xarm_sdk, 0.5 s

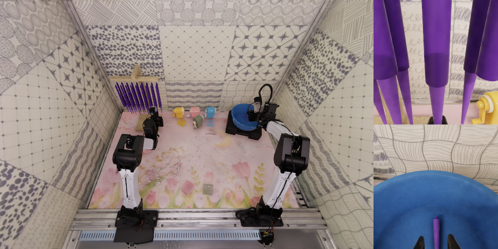R 580 -363 156, 85 14 -51, 16 -99 0, 21. L 572 253 156, 100 -3 -2, -3 -100 0, 4. Camera -119 61 881, 63 0 -77, 0 -100 0
right.set_servo_cartesian([579.7, -363.4, 155.5, -179.6, -59.3, 8.9])
right.set_gripper_position(194)
left.set_servo_cartesian([572.2, 253.4, 156.4, -172.5, -88.9, -9.0])
left.set_gripper_position(34)

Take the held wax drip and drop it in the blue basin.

right.set_servo_cartesian([545.2, -301.6, 201.0, -178.2, -60.2, 10.6])
right.set_gripper_position(259)
left.set_servo_cartesian([564.7, 252.6, 141.6, -171.3, -88.9, -10.2])
left.set_gripper_position(0)
